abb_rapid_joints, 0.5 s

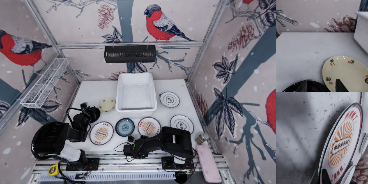R joints 81 100 43 -44 46 14, 154 -113 24, 68 -25 -69, 66 -22 72, 6. L joints 3 89 11 69 4 -2, 361 303 116, 98 -3 -19, -2 -100 3, 39. Camera -121 -63 877, 64 1 -77, -1 -100 -2
T_ROB_R: MoveAbsJ [80.6,99.5,43.1,-44.2,46.3,13.6], vmax, fine, tool0;
T_ROB_R: g_MoveTo 6.3;
T_ROB_L: MoveAbsJ [2.7,89.0,10.5,68.6,3.7,-2.1], vmax, fine, tool0;
T_ROB_L: g_MoveTo 38.8;

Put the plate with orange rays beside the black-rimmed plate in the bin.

T_ROB_R: MoveAbsJ [82.8,92.9,47.5,-56.9,44.5,16.3], vmax, fine, tool0;
T_ROB_R: g_MoveTo 0.0;
T_ROB_L: MoveAbsJ [-3.1,80.4,9.5,57.8,-5.1,0.8], vmax, fine, tool0;
T_ROB_L: g_MoveTo 38.2;
